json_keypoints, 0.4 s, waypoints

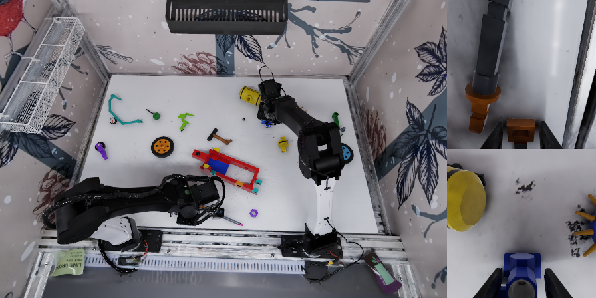R 505 -186 42, 49 -11 -87, -22 -97 0, 43. L 92 106 14, 1 1 -100, -100 7 -1, 35. Camera -100 -22 908, 45 3 -89, 4 -100 -1
{"right": {"points": [446.6, -172.2, 146.1, 512.2, -155.0, 42.1, 498.0, -216.6, 42.2]}, "left": {"points": [90.7, 105.6, 133.5, 64.1, 108.3, 13.3, 119.1, 104.3, 13.7]}}

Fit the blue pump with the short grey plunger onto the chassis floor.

{"right": {"points": [446.9, -172.0, 146.6, 507.8, -175.7, 42.8, 503.4, -195.2, 42.8]}, "left": {"points": [90.7, 105.7, 133.5, 81.5, 107.0, 13.5, 101.5, 105.6, 13.6]}}
